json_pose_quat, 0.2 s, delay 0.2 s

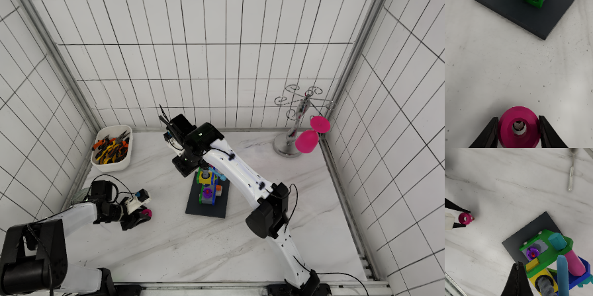R 354 62 233, 29 31 -91, 72 -70 0, 0. L 267 233 49, 31 -59 -75, -88 -48 1, 41. Camera -126 -65 893, 65 0 -76, 0 -100 -1
{"right": {"position": [0.354, 0.062, 0.233], "rotation": [0.086, -0.899, -0.381, -0.199], "gripper": 0.000}, "left": {"position": [0.267, 0.233, 0.049], "rotation": [0.188, 0.804, -0.475, 0.303], "gripper": 0.041}}

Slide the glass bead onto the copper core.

{"right": {"rotation": [0.085, -0.899, -0.381, -0.199]}, "left": {"position": [0.268, 0.233, 0.040], "rotation": [0.188, 0.803, -0.475, 0.307], "gripper": 0.000}}
